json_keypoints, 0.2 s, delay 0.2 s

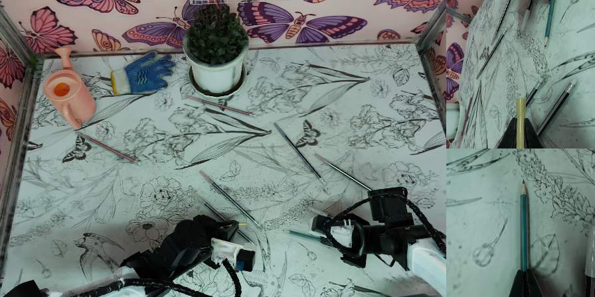R 181 -197 14, 17 55 -82, 95 -31 0, 6. L 212 17 70, 49 -70 -53, -71 3 -70, 8. Camera 21 38 893, 42 -1 -91, -5 -100 -1
{"right": {"points": [160.8, -263.1, 112.2, 169.1, -193.4, 14.0, 193.9, -201.3, 13.9]}, "left": {"points": [153.4, 100.7, 132.6, 201.9, 17.5, 59.7, 221.9, 16.6, 79.5]}}

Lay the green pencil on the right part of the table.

{"right": {"points": [161.9, -263.0, 123.4, 173.2, -195.1, 24.7, 192.2, -201.2, 24.6]}, "left": {"points": [153.3, 100.8, 132.6, 204.8, 17.3, 62.7, 219.0, 16.7, 76.8]}}
